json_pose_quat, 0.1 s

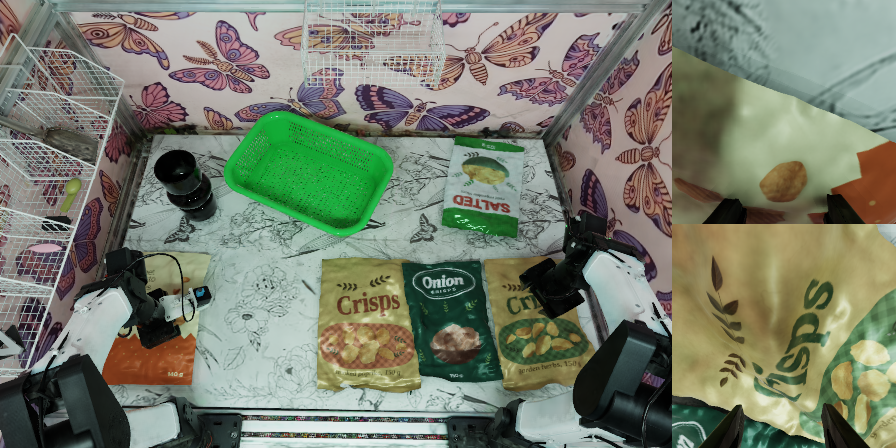R 264 -405 66, -1 1 -100, -89 -46 0, 54. L 205 383 31, 0 1 -100, -89 -46 -1, 46. Camera 19 14 897, 45 1 -89, 1 -100 0
{"right": {"position": [0.264, -0.405, 0.066], "rotation": [0.002, -0.856, 0.517, 0.008], "gripper": 0.054}, "left": {"position": [0.205, 0.383, 0.031], "rotation": [0.004, -0.856, 0.518, 0.001], "gripper": 0.046}}

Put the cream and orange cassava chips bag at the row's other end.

{"left": {"position": [0.200, 0.379, 0.023], "rotation": [-0.006, -0.853, 0.522, 0.006], "gripper": 0.045}}
